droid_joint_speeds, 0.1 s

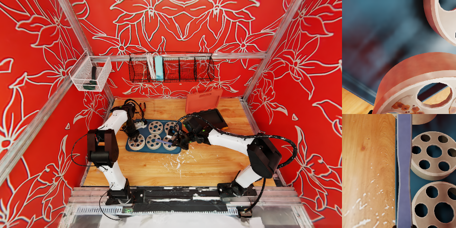R joints 43 91 57 -17 -28 -29, 239 26 122, 9 73 -68, 99 -14 -2, 12. L joints -5 105 81 -70 -1 46, 321 281 83, -5 1 -100, -77 -64 4, 41. Camera -143 45 865, 64 -2 -77, -5 -100 -2

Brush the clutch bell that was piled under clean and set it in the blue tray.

[0.11, 0.06, 0.07, 0.05, 0.12, 0.12, 1.00, -0.15, -0.01, -0.03, 0.02, -0.02, -0.35, 0.78]
